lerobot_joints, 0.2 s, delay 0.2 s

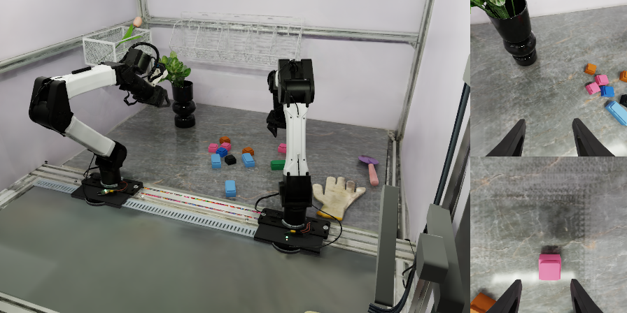R joints 21 116 90 -50 7 21, 422 -167 66, 28 -2 -96, -4 -100 1, 53. L joints -12 47 45 -39 -1 1, 267 248 202, 73 -16 -67, -21 -98 0, 53. Camera -901 -447 735, 82 29 -49, 33 -94 0
{"right_j1.pos": 20.5, "right_j2.pos": 116.1, "right_j3.pos": 90.2, "right_j4.pos": -49.6, "right_j5.pos": 6.5, "right_j6.pos": 21.4, "right_grip.pos": 57, "left_j1.pos": -11.6, "left_j2.pos": 47.0, "left_j3.pos": 45.3, "left_j4.pos": -39.3, "left_j5.pos": -0.7, "left_j6.pos": 0.7, "left_grip.pos": 57}

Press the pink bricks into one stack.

{"right_j1.pos": 19.8, "right_j2.pos": 117.1, "right_j3.pos": 89.3, "right_j4.pos": -49.3, "right_j5.pos": 5.2, "right_j6.pos": 21.1, "right_grip.pos": 57, "left_j1.pos": -11.6, "left_j2.pos": 47.0, "left_j3.pos": 45.3, "left_j4.pos": -39.3, "left_j5.pos": -0.7, "left_j6.pos": 0.7, "left_grip.pos": 56}
